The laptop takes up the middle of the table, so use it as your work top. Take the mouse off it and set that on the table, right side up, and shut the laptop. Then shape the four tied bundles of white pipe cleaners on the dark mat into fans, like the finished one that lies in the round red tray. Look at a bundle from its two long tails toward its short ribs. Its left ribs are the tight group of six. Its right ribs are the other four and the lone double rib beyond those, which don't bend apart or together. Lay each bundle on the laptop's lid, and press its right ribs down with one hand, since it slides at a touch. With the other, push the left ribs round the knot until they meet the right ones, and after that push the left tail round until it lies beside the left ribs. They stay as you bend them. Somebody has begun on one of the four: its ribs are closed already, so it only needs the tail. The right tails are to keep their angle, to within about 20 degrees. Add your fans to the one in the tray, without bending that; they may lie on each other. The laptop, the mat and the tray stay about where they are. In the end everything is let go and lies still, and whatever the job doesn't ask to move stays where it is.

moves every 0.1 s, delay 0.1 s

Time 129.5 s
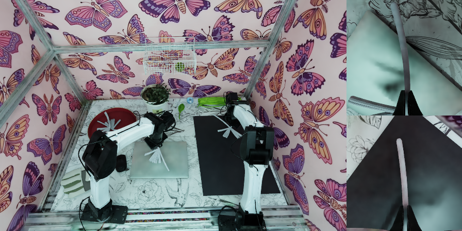C551 R586709397531592523564498424004 L471704361486598517576500565004

R465490485504504498500 L476501519500510501500
R464491483504503498500 L476500519500510501500
R463491482504503498500 L477500519500510501500
R464490482504503498500 L478501520500509500500
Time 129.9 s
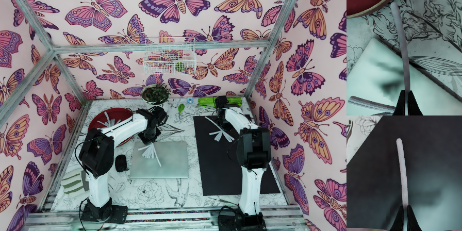C551 R573708391531592524565498424004 L463704368486598517579501561004

R464490483504504498500 L479501521500509500500
R465491482503504498500 L479501523500509500500
R465492480502504497500 L480501524501510500500
R466493477501504497500 L481501524501510500500
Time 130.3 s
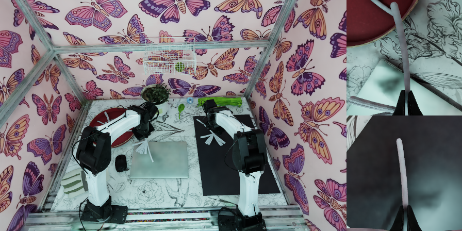C551 R559708386530592526565501424004 L454704374487598517581501558004

R467493475501503497500 L481501524501510500500
R468493474500503497500 L481500525501510500500
R468492474500504497500 L480501525500509500500
R468492475500504497500 L480501525500509500500
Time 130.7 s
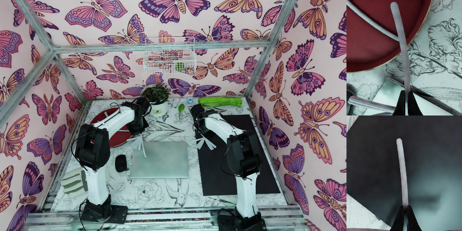C551 R546708380530592527565501424004 L446704381487598517584501554004

R467492475501504497500 L480501524500509500500
R468492476501504497500 L480502522500510500500
R468492477501504497500 L479501522500510500500
R467492478501503496500 L479501523500510501500
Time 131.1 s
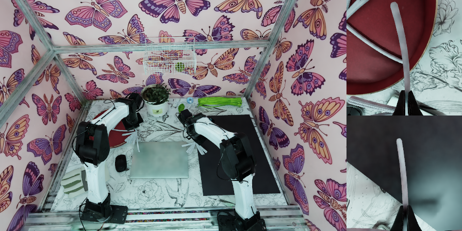C551 R533708373529592527565502424004 L439704389489598519587501550004

R467494479501503496500 L479501523500509501500
R468498477499503495500 L480502522500509501500
R469503476498504494500 L480502521499509500500
R470506475497504494500 L479502521499509500500
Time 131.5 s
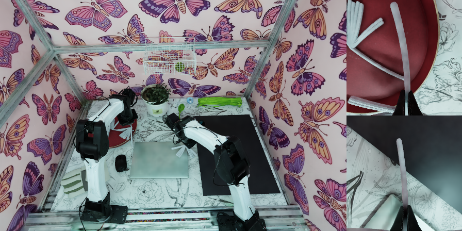C551 R519705367527592529565505424004 L431704397489597520589501546004

R471505475497503494500 L479502521499509500500
R471504475498503494500 L479503520499509500500
R471503475498503494500 L479503520499509500500
R474506476498503493500 L482505519499509500500
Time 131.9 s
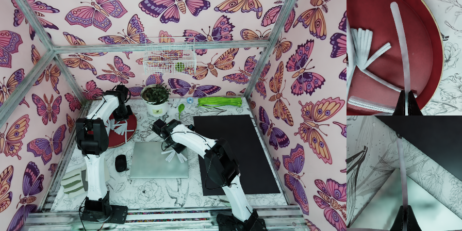C551 R505705360527592529564505423004 L422704404490597520591500542004

R478508477497503493500 L483508517498508500500
R489514481497503493500 L489515511498507500500
R496518485497503493500 L494520507498506500500
R504522490497502493500 L499526503499505500500
